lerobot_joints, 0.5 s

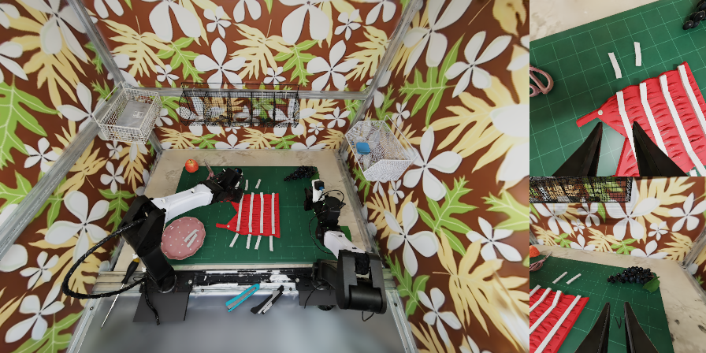R joints -7 66 15 39 -21 -5, 344 -283 156, 95 24 -21, 24 -97 0, 20. L joints -39 102 70 -27 -8 -16, 361 50 97, 49 -20 -85, -36 -93 1, 37. Camera -119 -60 880, 60 -3 -80, -2 -100 2
{"right_j1.pos": -7.4, "right_j2.pos": 66.2, "right_j3.pos": 14.6, "right_j4.pos": 39.3, "right_j5.pos": -20.9, "right_j6.pos": -4.5, "right_grip.pos": 21, "left_j1.pos": -38.6, "left_j2.pos": 102.3, "left_j3.pos": 70.4, "left_j4.pos": -26.6, "left_j5.pos": -8.3, "left_j6.pos": -16.4, "left_grip.pos": 38}

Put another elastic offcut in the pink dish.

{"right_j1.pos": -7.4, "right_j2.pos": 66.2, "right_j3.pos": 14.6, "right_j4.pos": 39.3, "right_j5.pos": -20.9, "right_j6.pos": -4.5, "right_grip.pos": 20, "left_j1.pos": -39.9, "left_j2.pos": 121.7, "left_j3.pos": 91.5, "left_j4.pos": -28.1, "left_j5.pos": -11.1, "left_j6.pos": -18.9, "left_grip.pos": 38}
